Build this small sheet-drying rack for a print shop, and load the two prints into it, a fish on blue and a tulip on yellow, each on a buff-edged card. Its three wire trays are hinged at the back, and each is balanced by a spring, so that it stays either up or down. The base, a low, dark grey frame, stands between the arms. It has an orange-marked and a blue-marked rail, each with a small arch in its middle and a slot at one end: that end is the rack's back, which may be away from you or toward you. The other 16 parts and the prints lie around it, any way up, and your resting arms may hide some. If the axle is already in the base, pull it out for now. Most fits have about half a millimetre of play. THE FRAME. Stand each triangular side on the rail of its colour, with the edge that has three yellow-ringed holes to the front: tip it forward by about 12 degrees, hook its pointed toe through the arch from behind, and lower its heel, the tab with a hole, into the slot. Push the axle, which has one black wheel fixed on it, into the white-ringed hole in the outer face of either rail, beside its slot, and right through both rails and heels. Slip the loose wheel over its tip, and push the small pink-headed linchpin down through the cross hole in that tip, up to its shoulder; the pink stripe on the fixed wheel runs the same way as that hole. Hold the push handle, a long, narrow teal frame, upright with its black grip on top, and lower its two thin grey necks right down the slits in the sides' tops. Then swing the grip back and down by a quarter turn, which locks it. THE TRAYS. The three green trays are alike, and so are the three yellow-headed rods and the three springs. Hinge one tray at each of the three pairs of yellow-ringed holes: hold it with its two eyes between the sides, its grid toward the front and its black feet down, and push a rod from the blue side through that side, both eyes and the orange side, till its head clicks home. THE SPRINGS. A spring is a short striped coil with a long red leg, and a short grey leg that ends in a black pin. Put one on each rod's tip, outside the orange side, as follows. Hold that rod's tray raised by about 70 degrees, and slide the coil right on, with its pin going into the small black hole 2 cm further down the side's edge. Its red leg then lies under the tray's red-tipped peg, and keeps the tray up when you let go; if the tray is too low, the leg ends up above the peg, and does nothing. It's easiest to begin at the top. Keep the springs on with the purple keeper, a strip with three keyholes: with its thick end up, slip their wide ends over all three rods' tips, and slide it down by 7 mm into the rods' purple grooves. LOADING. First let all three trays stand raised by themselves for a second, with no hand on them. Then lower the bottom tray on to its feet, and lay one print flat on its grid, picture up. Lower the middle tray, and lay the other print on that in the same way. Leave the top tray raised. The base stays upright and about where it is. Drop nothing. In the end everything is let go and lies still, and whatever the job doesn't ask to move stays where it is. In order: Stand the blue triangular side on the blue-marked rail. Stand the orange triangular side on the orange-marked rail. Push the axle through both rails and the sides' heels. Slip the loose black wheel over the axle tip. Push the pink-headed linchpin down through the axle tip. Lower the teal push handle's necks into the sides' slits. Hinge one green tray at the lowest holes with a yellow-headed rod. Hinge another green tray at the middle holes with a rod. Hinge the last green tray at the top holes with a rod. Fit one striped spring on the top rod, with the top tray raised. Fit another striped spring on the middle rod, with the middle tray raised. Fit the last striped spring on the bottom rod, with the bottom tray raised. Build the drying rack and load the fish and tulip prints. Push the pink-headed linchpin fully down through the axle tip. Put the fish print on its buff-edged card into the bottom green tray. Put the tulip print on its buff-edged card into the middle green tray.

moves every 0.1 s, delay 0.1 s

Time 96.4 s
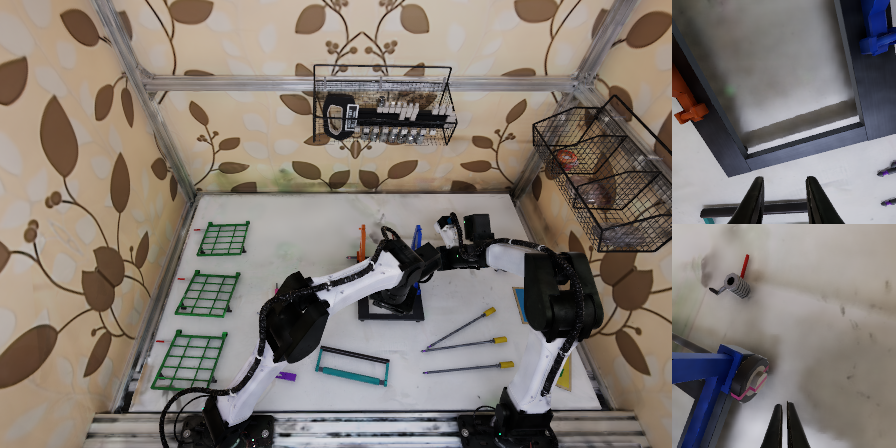C551 R570719396456579543589532533002 L532708352498600509585506447029

L494500493493554504500
L495500493493554503500
L495500493494554502500
L495499494494552501500
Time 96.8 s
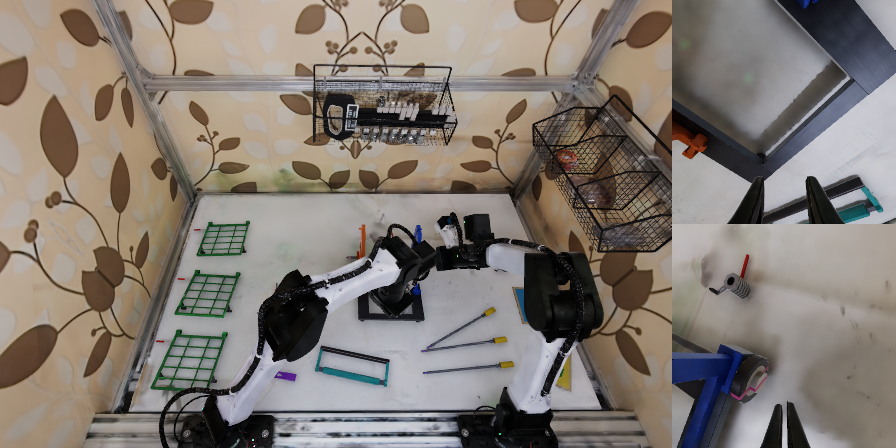C551 R570719396456579543589532533002 L530709351498600505549505413029

L495499494494551501500
L496497495494545500500
L496497495495539500500
L498496495496528499500
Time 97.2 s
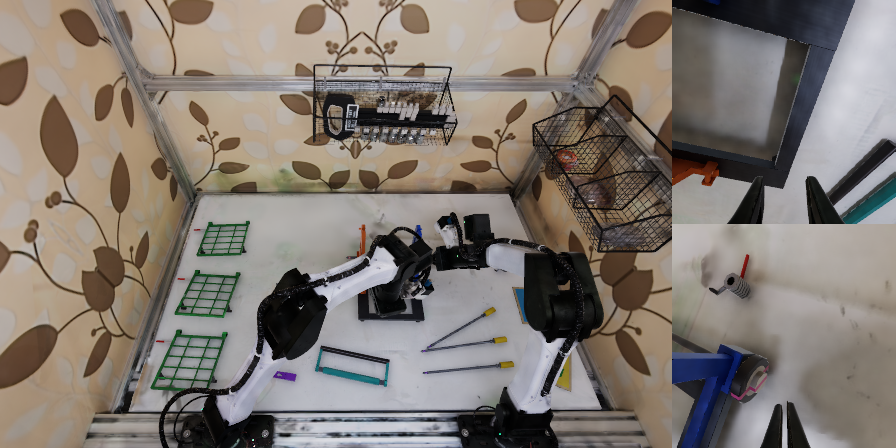C551 R570719396456579543589532533002 L529709351497600502514502401029

L499496496496519499500
L500496496497511498500
L500496496497506498500
L501496497497504498500
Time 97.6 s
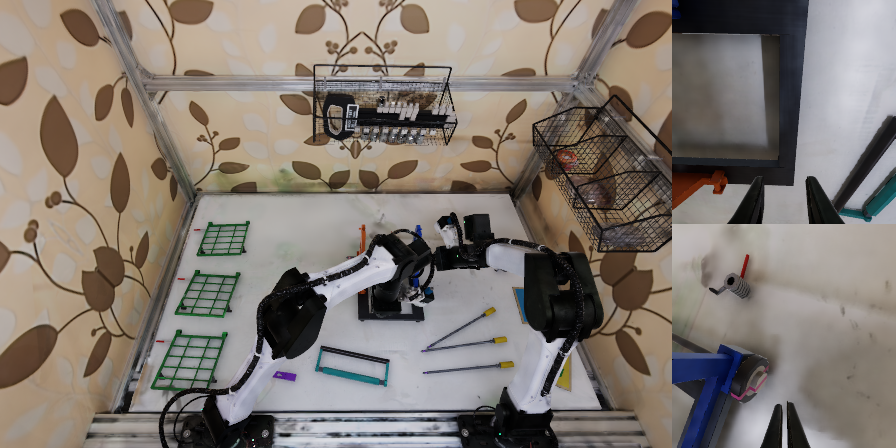C551 R570719396456579543589532533002 L528709351497600501500501400029

L502496496498503498500
L501496497498502498500
L501497498
L501497499
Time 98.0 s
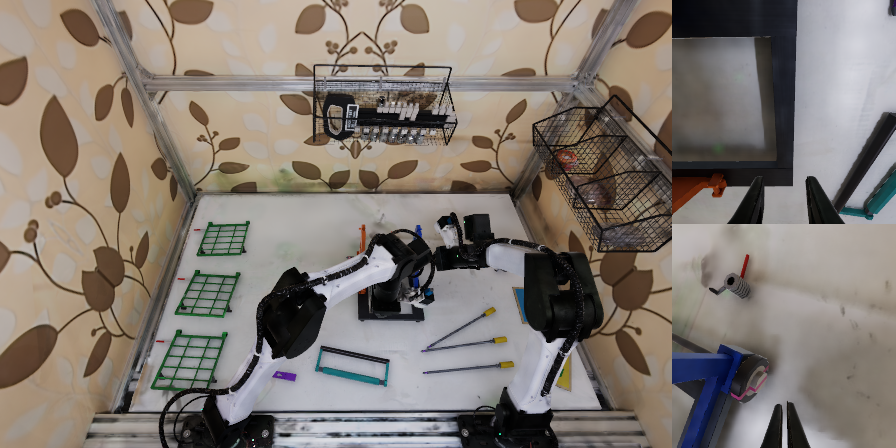C551 R570719396456579543589532533002 L529709350498600499498499400029

L500498499
hold
hold
hold
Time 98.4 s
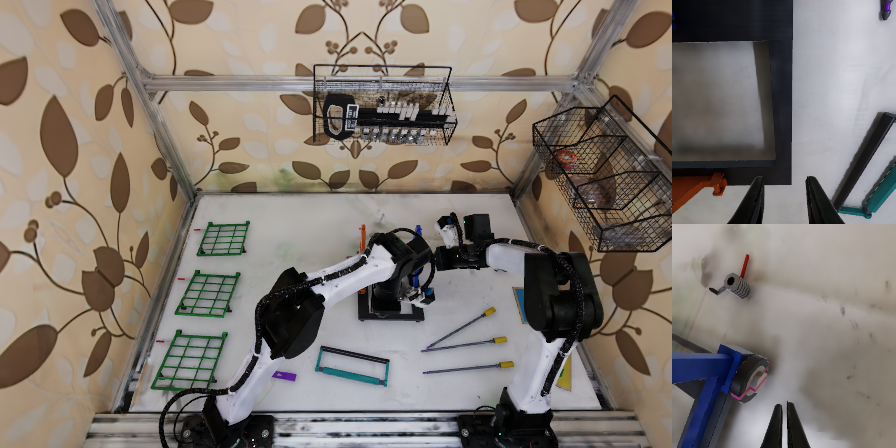C551 R570719396456579543589532533002 L529708350499600498498498400029

hold
hold
hold
hold
hold
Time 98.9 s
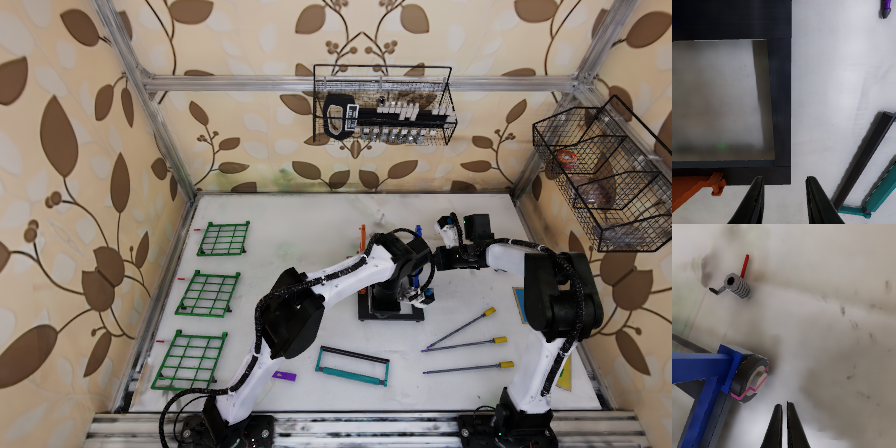C551 R570719396456579543589532533002 L529708350499600498498498400029

hold
L507508505502499497500
L513516510504498493500
L511525509503498494500
L510529508503498495500
L505525504501499497500
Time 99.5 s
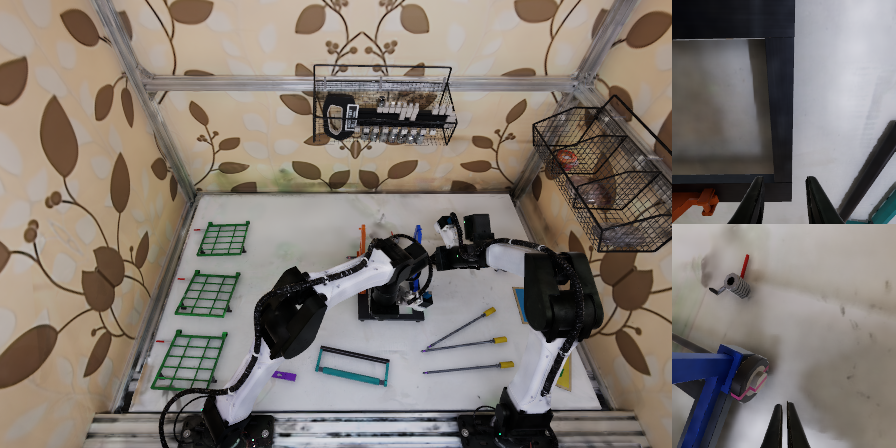C551 R570719396456579543589532533002 L529715350500600499498499400029

L502522500500499500500
L502514500
L503510501
L503508501
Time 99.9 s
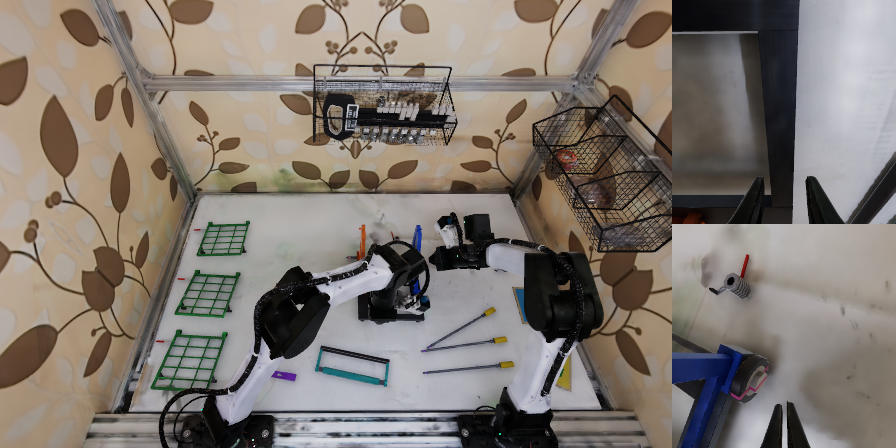C551 R570719396456579543589532533002 L529718350501600499499499400029

L502508501
L502508501
L502508501
L502508500
L501508500
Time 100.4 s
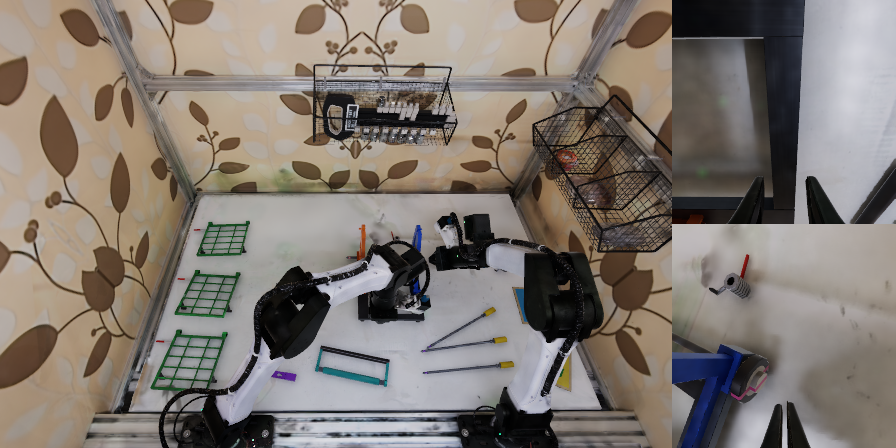C551 R570719396456579543589532533002 L529718350501600500499500400029

L500507499
L500507499
L499506499
L500503500
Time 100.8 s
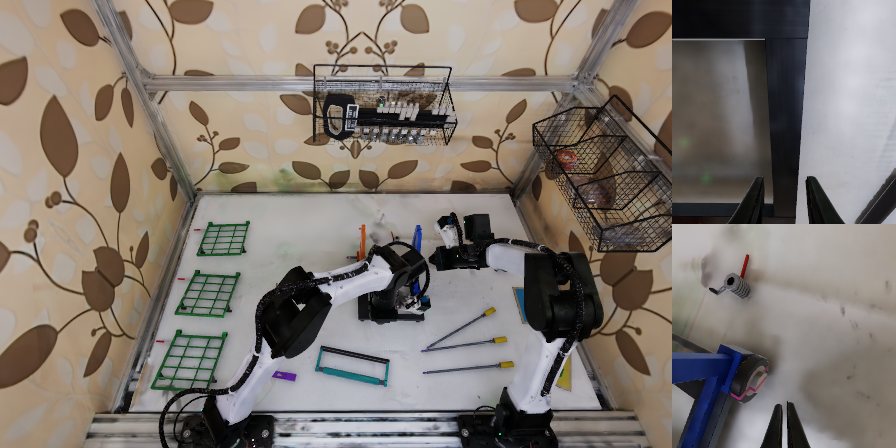C551 R570719396456579543589532533002 L529720350500600499499499400029

hold
hold
hold
L500499500500500500470
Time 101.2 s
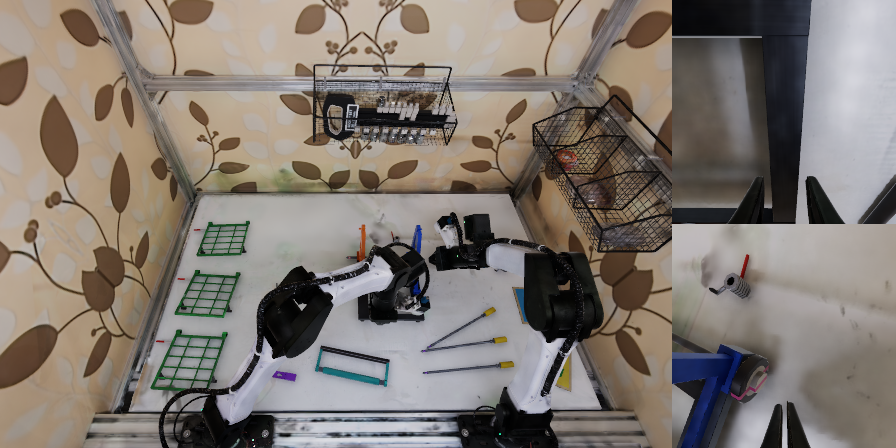C551 R570719396456579543589532533002 L529720350500600499499499400029

L500499500500500500470
L500499500500500499485
L500499500500500499485
L500499499499500500485
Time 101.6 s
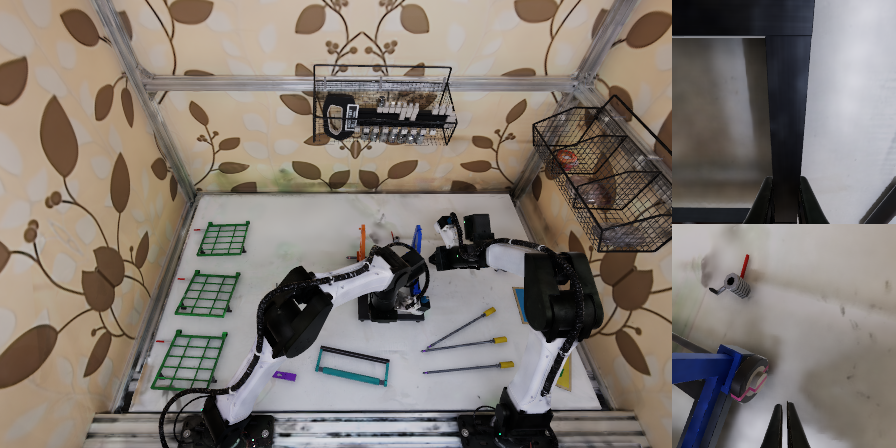C551 R570719396456579543589532533002 L529720351500600499500499400016

hold
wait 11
L500499500501501498490
L498499499501500497490
L493499496501500497490
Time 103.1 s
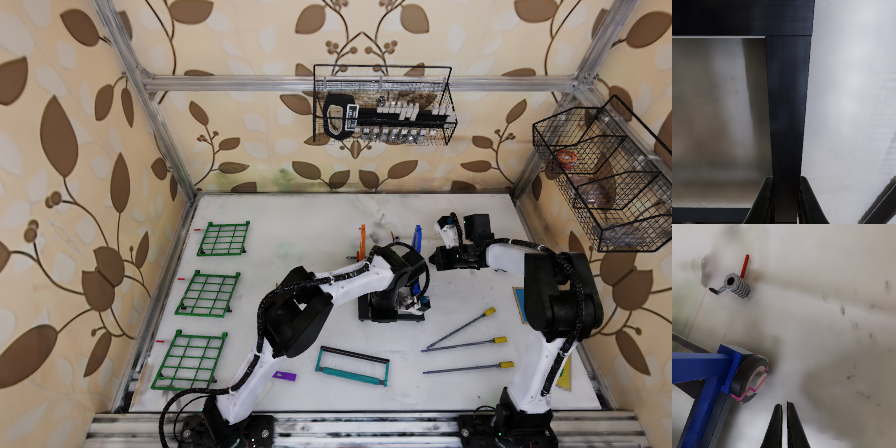C551 R570719396456579543589532533002 L529720351501600499500499400016

L487499492
L482499490
L477499487
L472499485500499503490
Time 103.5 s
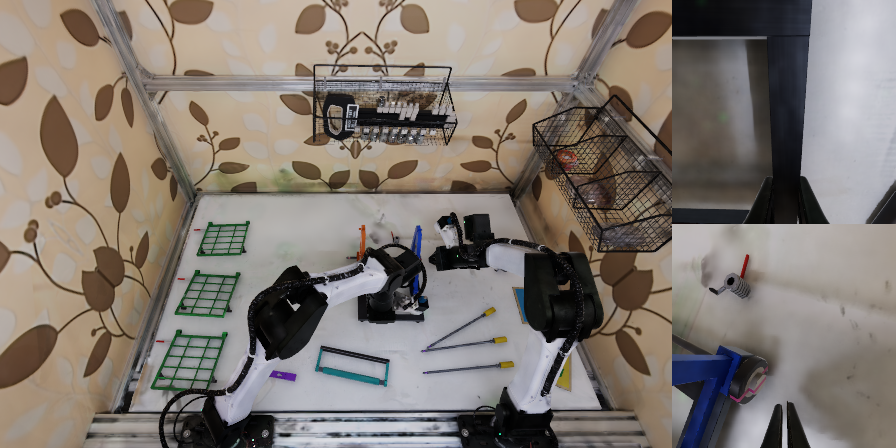C551 R570719396456579543589532533002 L528720349507600501499501400016

L468499483499499505490
L466499483499498506490
L463499483499498507490
L461499484499497507490
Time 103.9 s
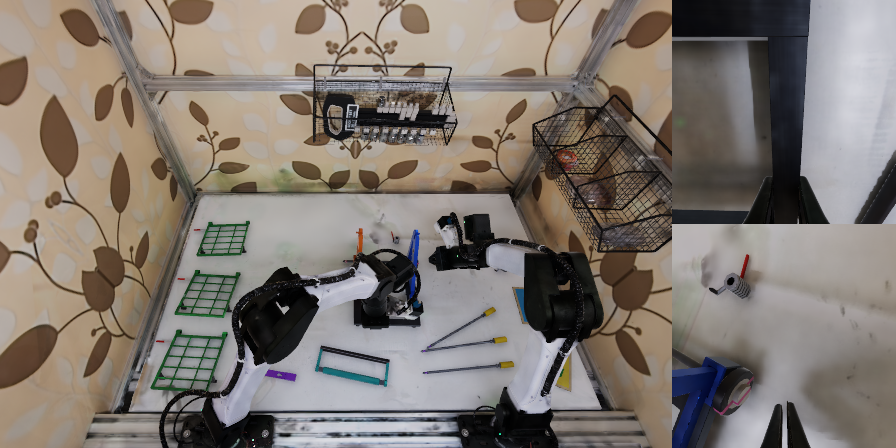C551 R570719396456579543589532533002 L525720346510600500498500400016

L459499484500497508490
L459499484500497509490
L458500485500496509490
L458500486500496509490
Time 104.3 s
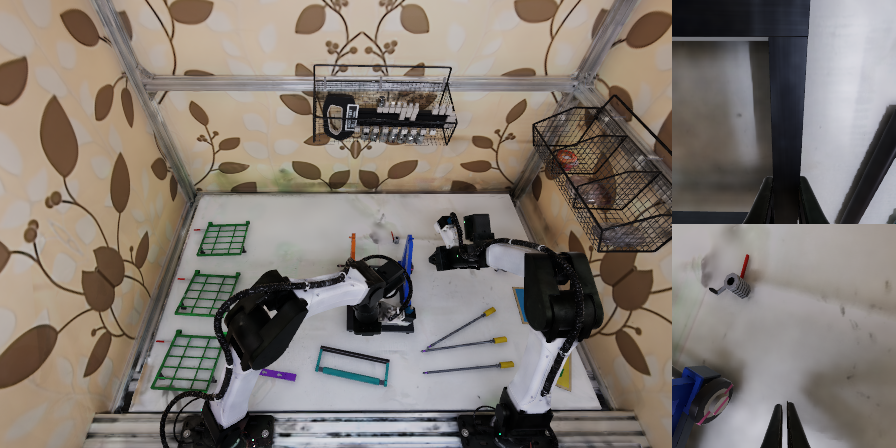C551 R570719396456579543589532533002 L520720342511599499498500400016

L457500486500496510490
L458500487500496510490
L459500488499496511490
L463500490499496511490
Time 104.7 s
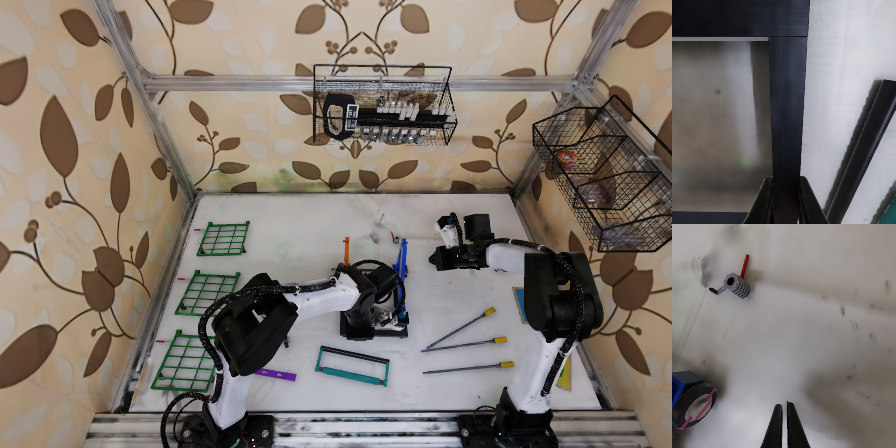C551 R570719396456579543589532533002 L516720339511599499498500400016

L466500492499496511490
L468500493499496511490
L468500493499496511490
L468499493499495511490
L468500493499495511490
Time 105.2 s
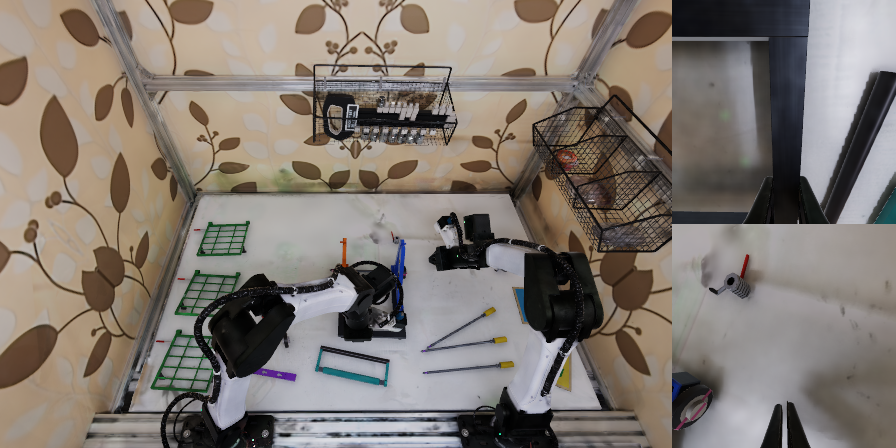C551 R570719396456579543589532533002 L515720339511599499498500400016

L470500494499496510490
L475499496499496510490
L479499497499496509490
L484499498499496507490
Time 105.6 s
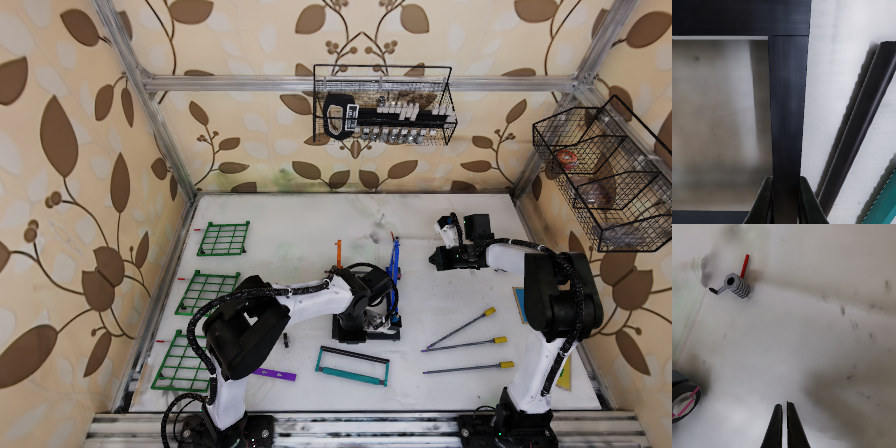C551 R570719396456579543589532533002 L511720338507600499499499400016

L488499498499497505490
L492499499499497503490
L496500499
hold
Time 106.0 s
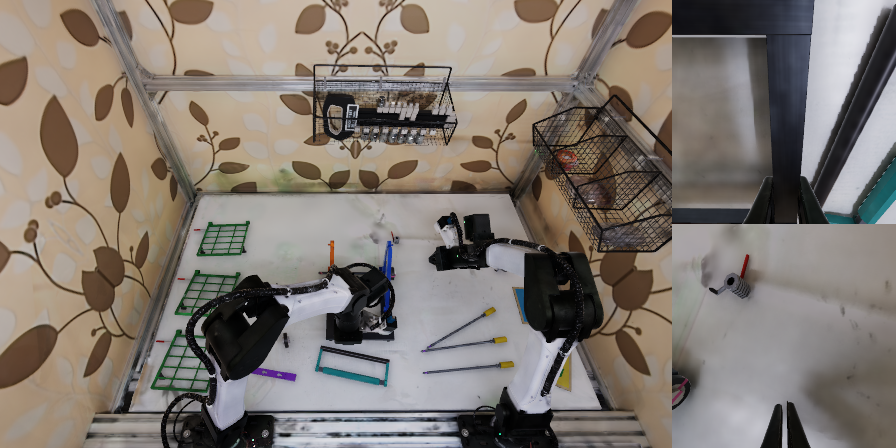C551 R570719396456579543589532533002 L507720337501600498501498400016

L503500500
L504500501
L505500501
L505500501
L502500500500500499515
L500501500500500500515
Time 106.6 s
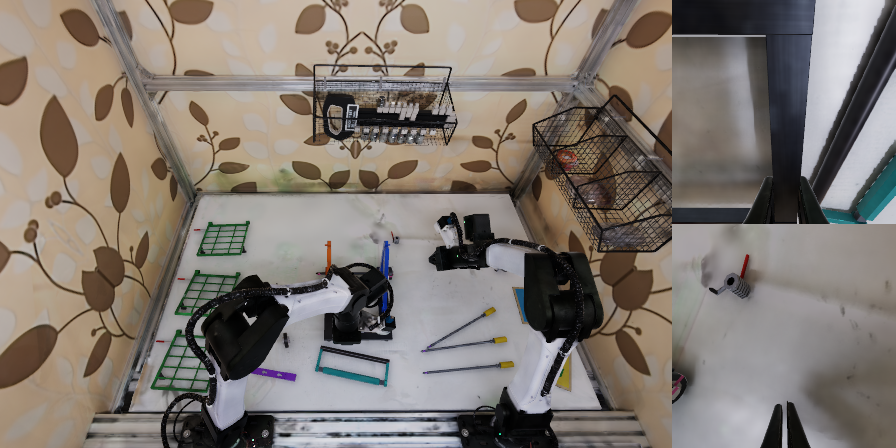C551 R570719396456579543589532533002 L506720337500600498503498400016

L500501500500501500513
L512501503502506496500
L516502503502509495500
L516503503502509495500
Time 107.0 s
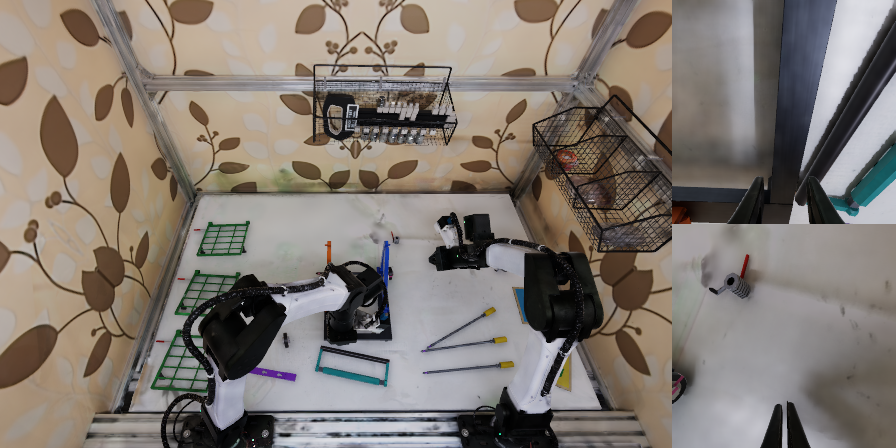C551 R570719396456579543589532533002 L502719336496600496510497401029

L516503503502509495500
L516503503502510495500
L515503503502509495500
L515503503502508495500
L514503504502507495500
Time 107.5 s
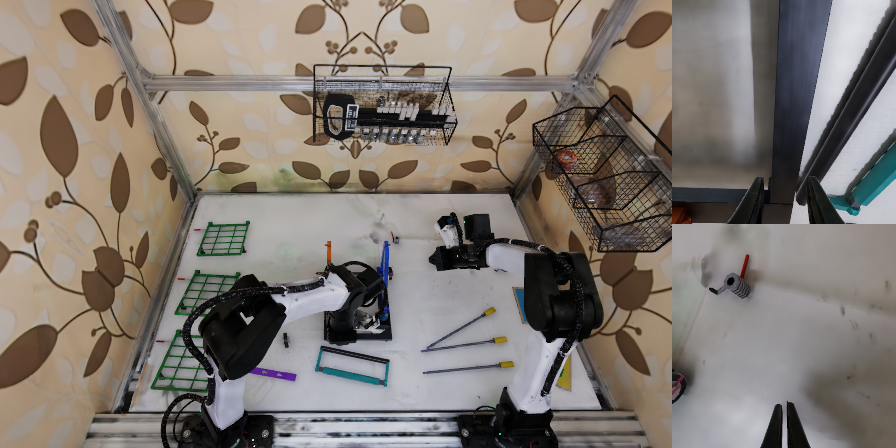C551 R570719396456579543589532533002 L503719336496600497507497400029

L512503503502505496500
L509502503501503497500
L505502501
L503502500
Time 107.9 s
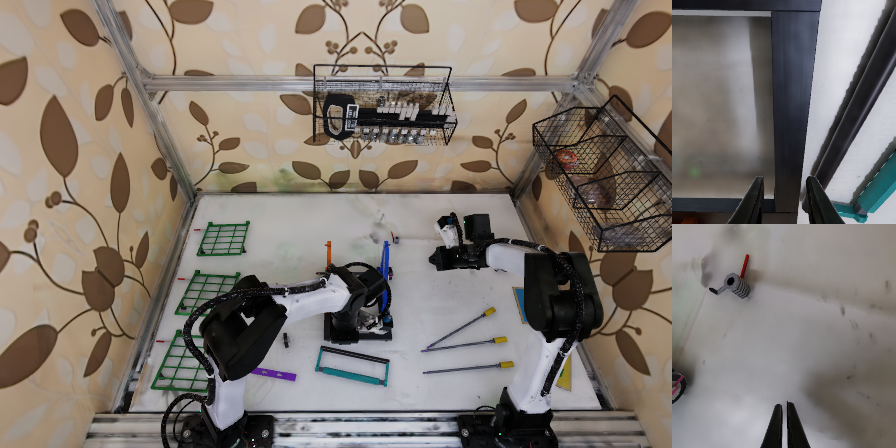C551 R570719396456579543589532533002 L505720337499600499502499400029

L502501500
hold
hold
hold
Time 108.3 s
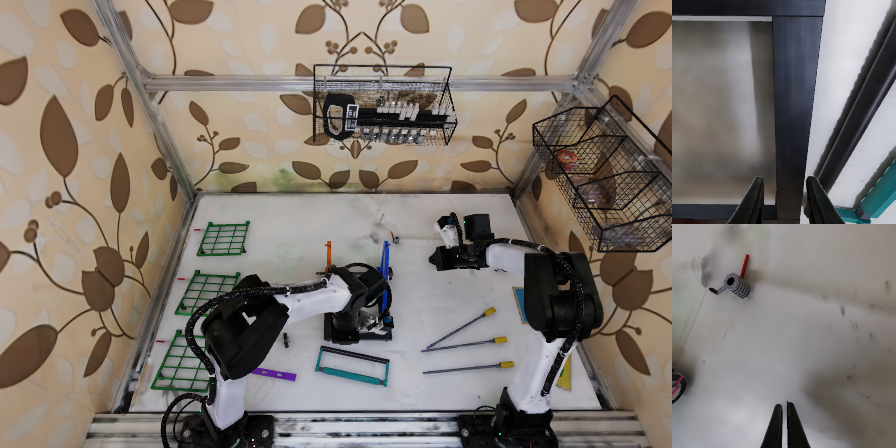C551 R570719396456579543589532533002 L505720337499600499502499400029

hold
hold
hold
hold
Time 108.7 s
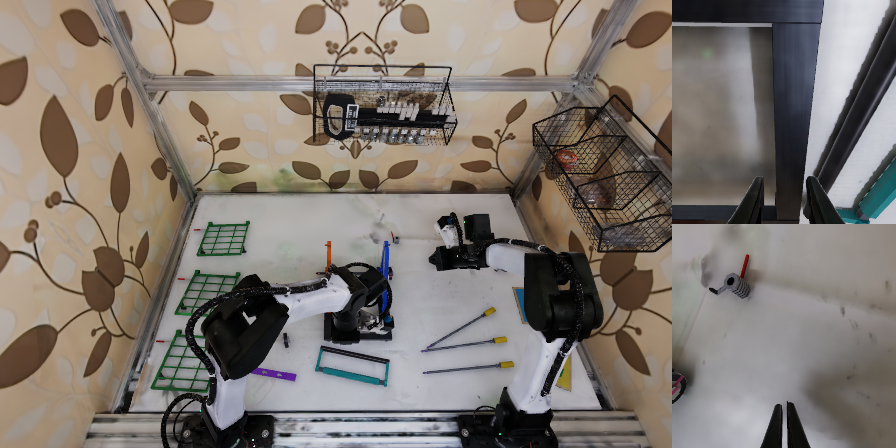C551 R570719396456579543589532533002 L506720337499600498502498400029

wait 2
R504492495498501498500 L494492495498500502500
R508483491497503496500 L489484491495500505500
R513462488499504493500 L489469488493503503500
R517440488504505492500 L490458487491507500500
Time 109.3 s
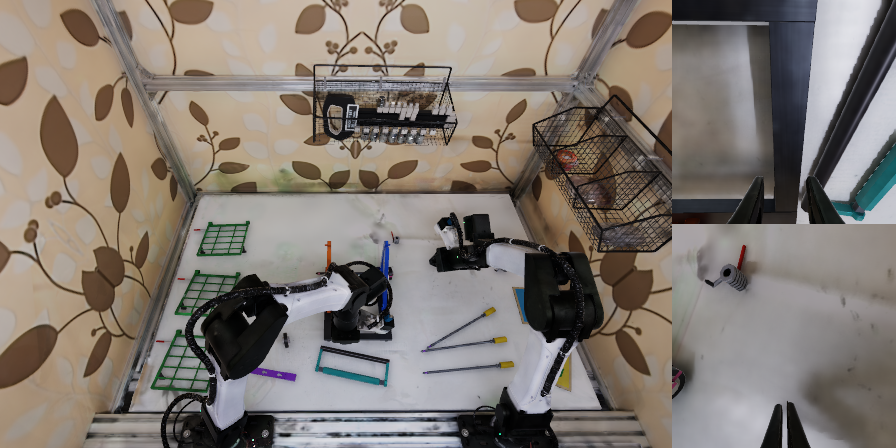C551 R571718393458582539590531531002 L505717337498600496502496400029

R520420487508506491500 L474462489483509492500
R521415484510506491500 L457469493476509484500
R521420475509506490500 L440476495472505476500
R521426468507506490500 L435481490472503471500
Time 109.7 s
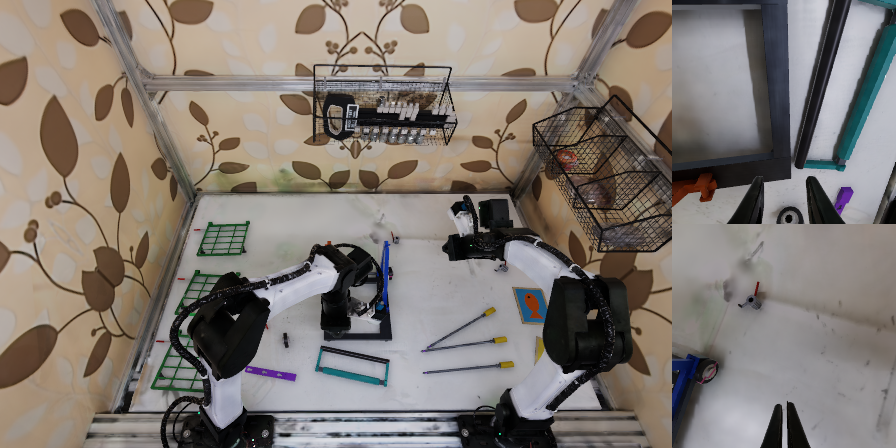C551 R576689389467578553594520529002 L492708340514596476499476403029

R521431460506507491500 L442483485478501463520
R521432457507507491500 L452482487486498456520
R520435451508507491500 L460490489497493454510
R520437448508507491500 L465498492505490454500
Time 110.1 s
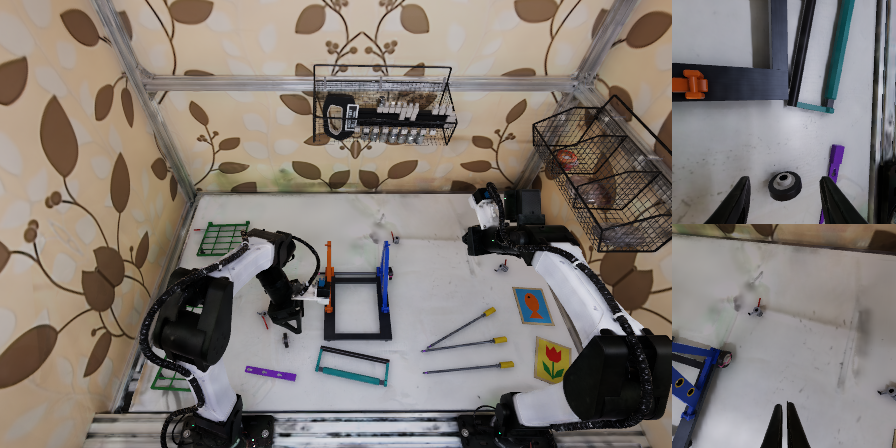C551 R581670379475575561596512526002 L473707340546582467500463407048

R517445450508507492500 L472502490510486458500
R516451453508507493500 L476502494515483461500
R512463462508506495500 L482500494516482468500
R510470469507505496500 L485498494515482474500
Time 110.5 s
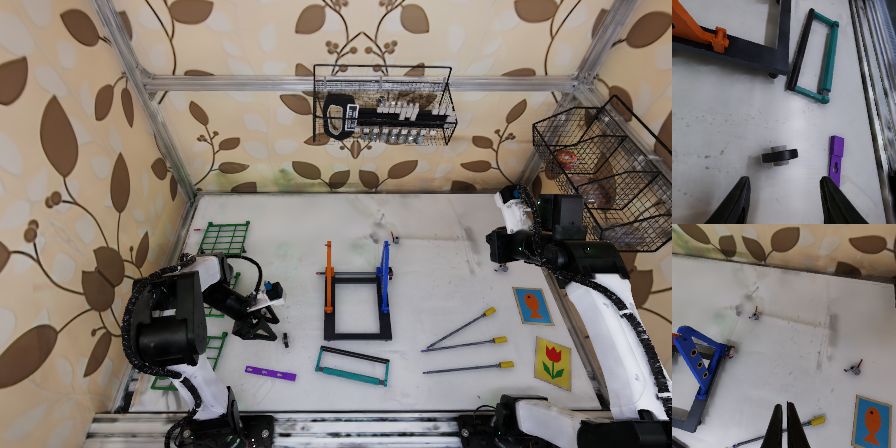C551 R585653365482569570598504522002 L461710336577562487509469405048

R508480483506503497500 L491498492509485481500
R505486493505502498500 L494498490504487486500
R504491499504502498500 L499497491501492490500
R503493500503501499500 L503496493500496492500
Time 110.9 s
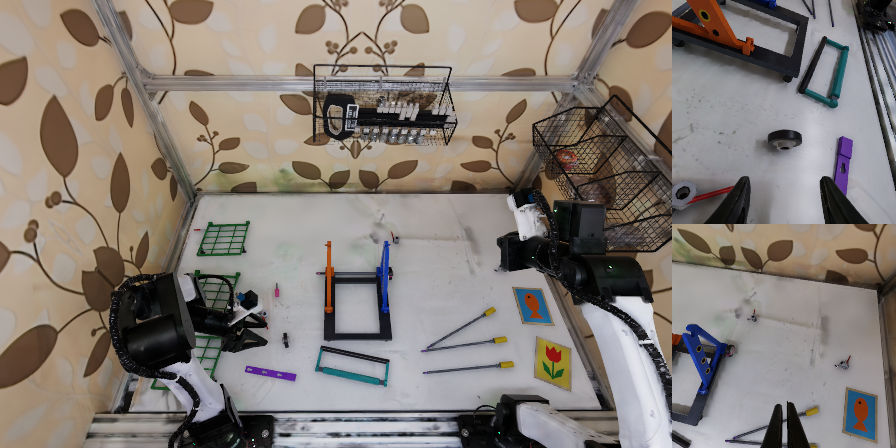C551 R586649362484567573598502520002 L456711334585553503519474405048

R503493500503501499500 L506496495500498494500
R503492500503501499500 L507496494499498494500
R502492500503501499500 L506496494499498495500
R502493500503501499500 L506496494498498495500
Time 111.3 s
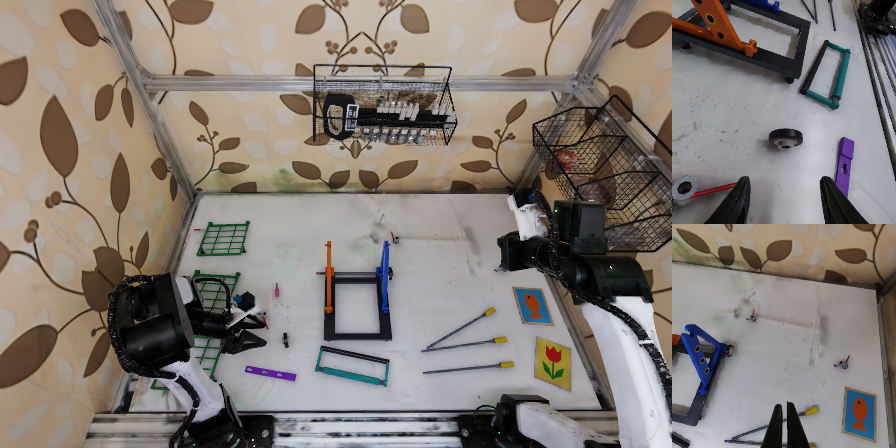C551 R587649362484567573598502520002 L457711334586551504519475405048

R502493500503501499500 L504496495499499496500
R502494500 L503496497499499497500
R501494500 L502497497
R501495500 L502498497
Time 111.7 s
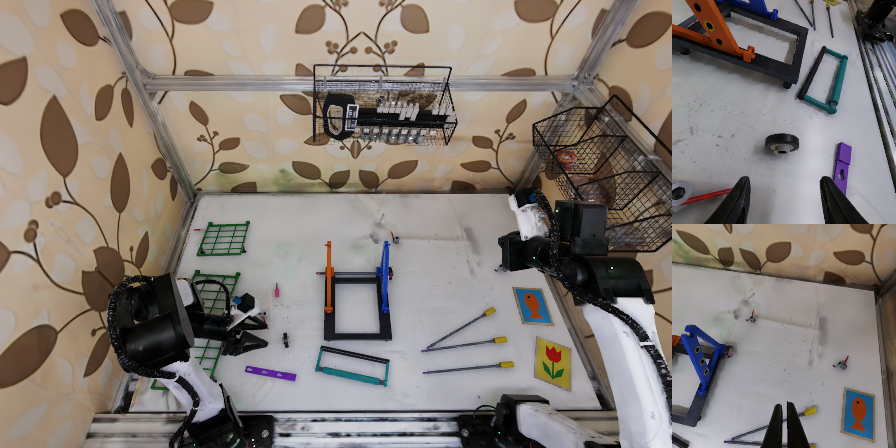C551 R587648361484566574598501520002 L458710334587549505520475405048

R500497501 L501499497
R500498501 L500499498
hold
hold
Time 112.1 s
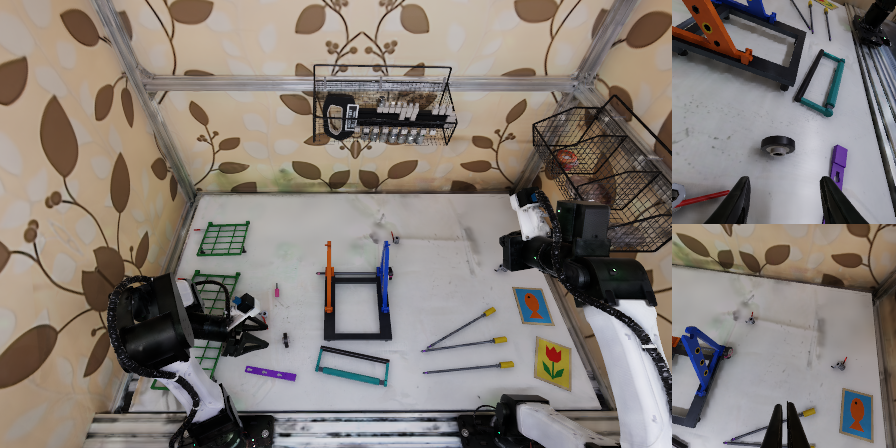C551 R587648361485565574598501519002 L458710333588548505520473406048

hold
hold
hold
hold
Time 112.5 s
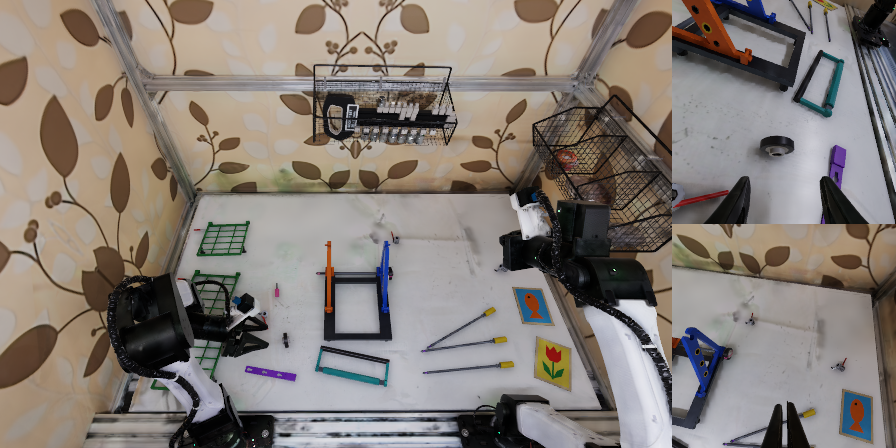C551 R587647361485565575598501519002 L458710333588548505520473406048

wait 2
L504513511503498502500
L508525521506496503500
L517532520506495502500
L525534518504496500500
L526525507501499499500
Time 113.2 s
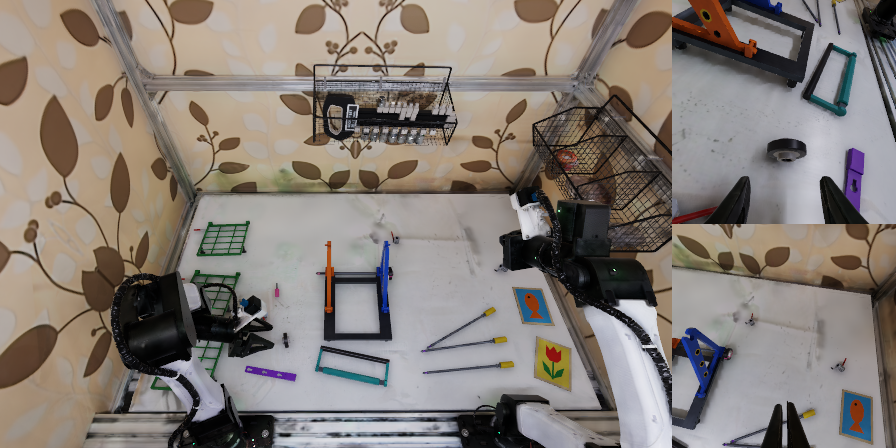C551 R587647361485565575598501519002 L463717334587549506521475406048

L523517500499501499500
L514508501
L507504504
L502502508502498499500
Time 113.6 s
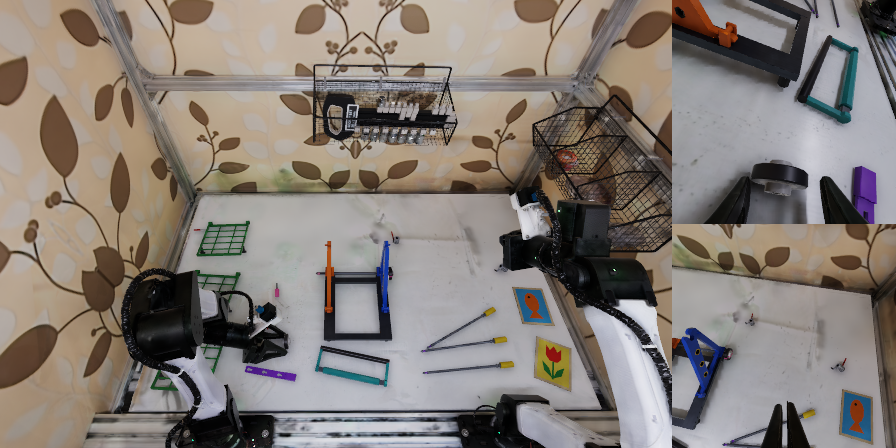C551 R587647361485565575598501519002 L468721333587549503519471406048

L502501508503499499500
L502500506503499499500
L502500506
L502500504
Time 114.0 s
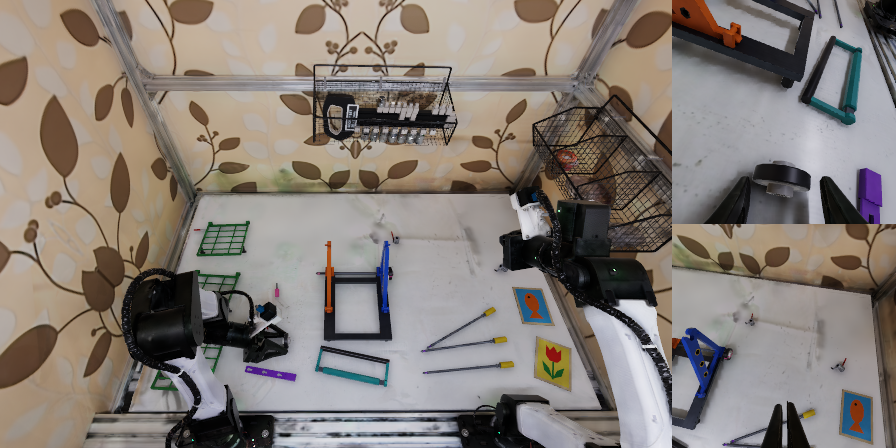C551 R587647361485565575598501519002 L468721334587549504520473406048

L501500503
hold
hold
hold
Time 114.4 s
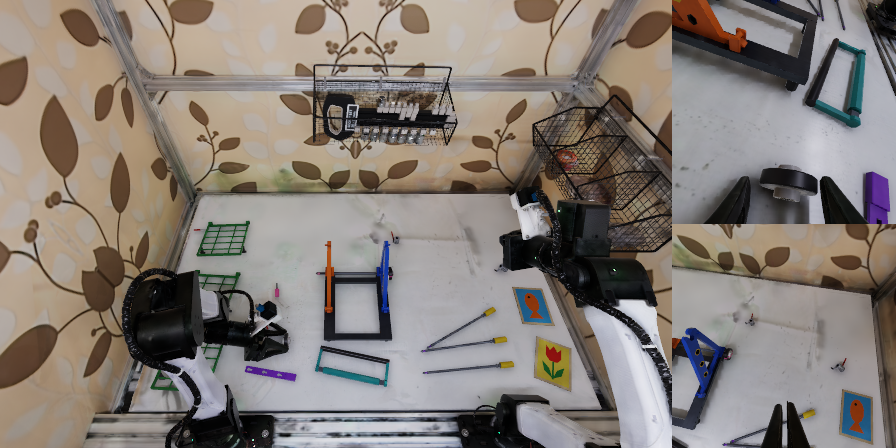C551 R587647361485565575598501519002 L468721335587549505520474406048

hold
hold
L500501499499500500460
L500501499499500500460
L500501499499500500463
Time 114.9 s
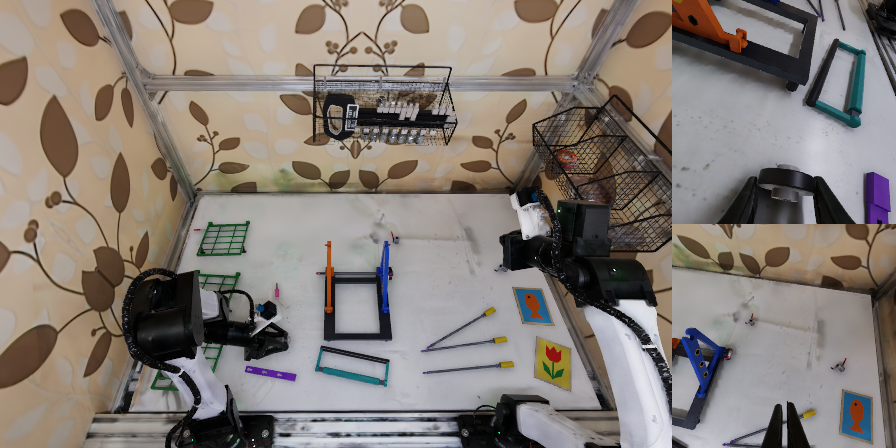C551 R587647361485565575598501519002 L468721335587549505520474406038

L500500499499500500463
L500500499500500500463
hold
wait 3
R490503511502490497540 L501489496496500499490
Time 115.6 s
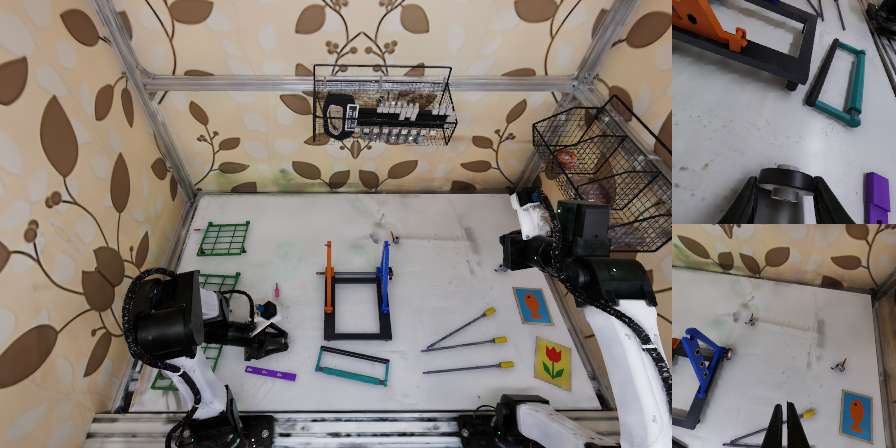C551 R587647361485565575598501519002 L468721334587549505520474406038

R480504521504481495540 L502478492493500498490
R470515534505471493527 L501469509496500499490
R463523541505465492507 L499463530501500500490
R457534543505460492500 L499462557508501501490
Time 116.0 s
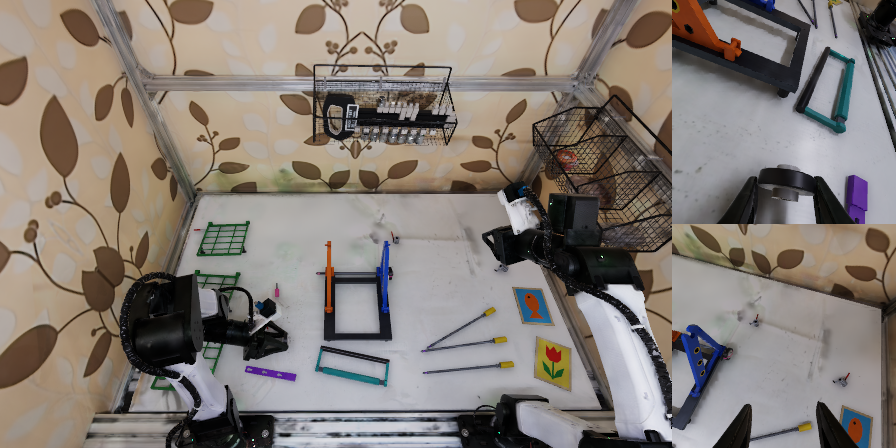C551 R582651370475565572592494538047 L468715337587548504520471406038

R453543542505457492500 L500463571512501501490
R452550536506456494500 L505473581515502501490
R451554531507456496500 L508485585516502501490
R452557522509456499500 L512504582516502500490
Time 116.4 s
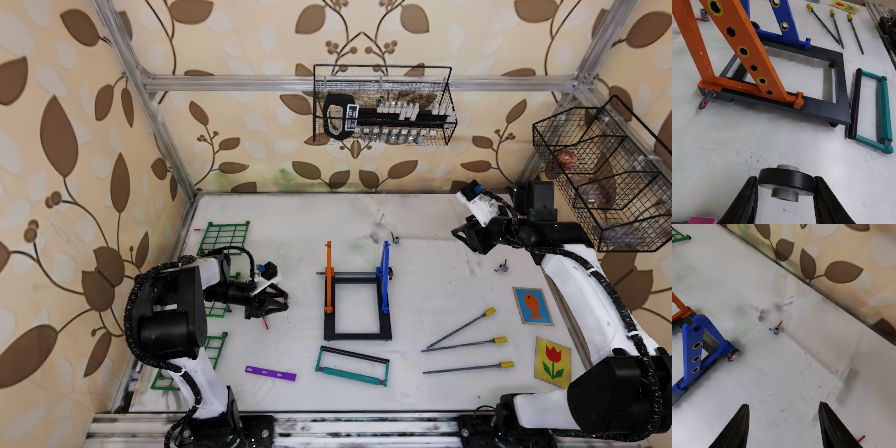C551 R570666384454567559570487570048 L469706361586550508517487402038

R452558517511456501500 L514516581517502500490
R452561509512457503500 L516524566514501499490
R452562504513457505500 L517524555513501499490
R454564495513459507500 L517519533509500499490
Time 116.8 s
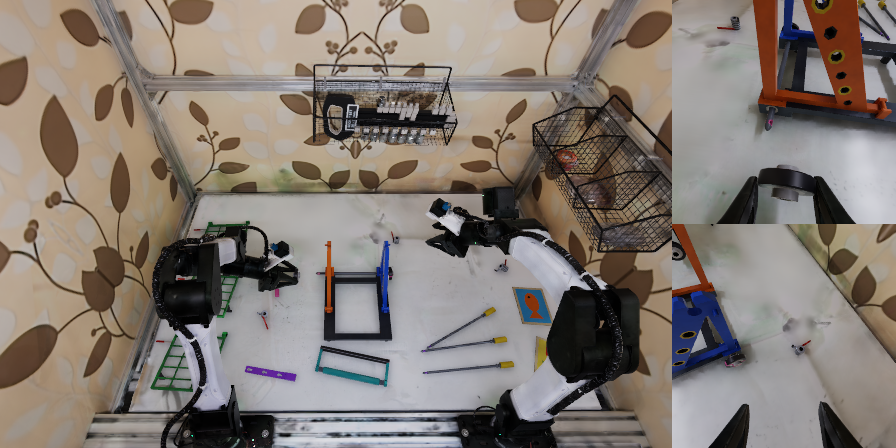C551 R558687391434563542538480590048 L473716380586549510514495401038

R457564488513461510500 L516515520507500499490
R463561480510466511500 L510506511505500499490
R468556476507471511500 L505502505503500499490
R476547473501479510500 L501500504
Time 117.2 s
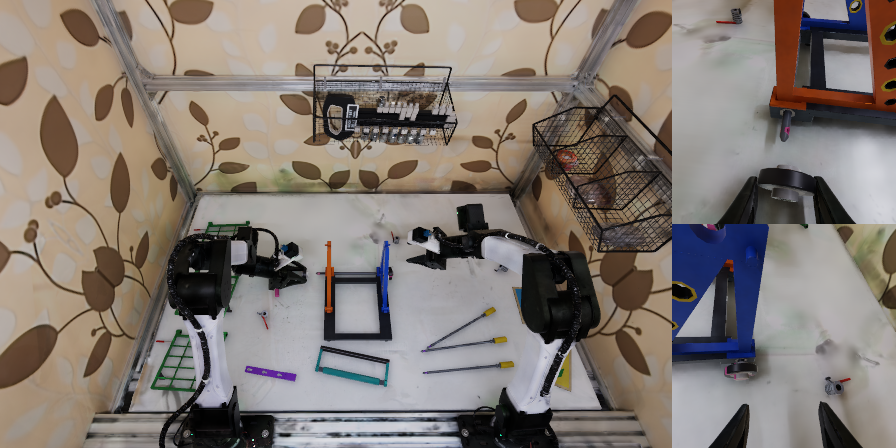C551 R549708391420555524509472595048 L477720383587549510513497401038

R482542472495485508500 L500499504
R487527475493490506500 L500499504
R491516478493493505500 L500499504
R492507480493495505500 L500498505
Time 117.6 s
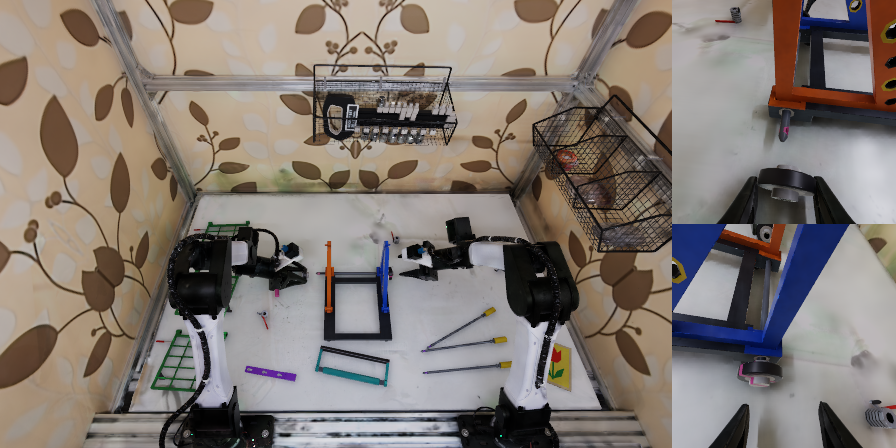C551 R546717389417553517500470595048 L477720383587549510513497401038

R493504481493496505500 L500498505
R494505481492497505500 L500498505
R494506481492497504500 L500499504
R495506483492498504500 L500499502
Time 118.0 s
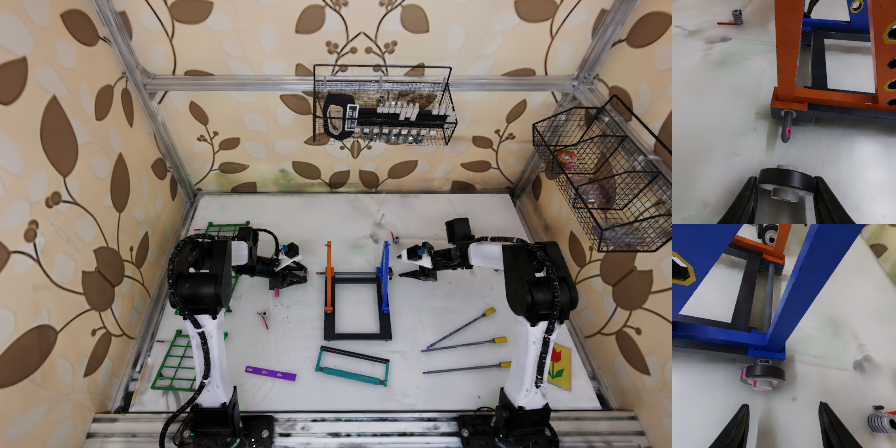C551 R545717387415551514499471596048 L477720383587548511513499401038

R496505487493498502500
R498504491495499501500
R500503495497500500500
R501502498
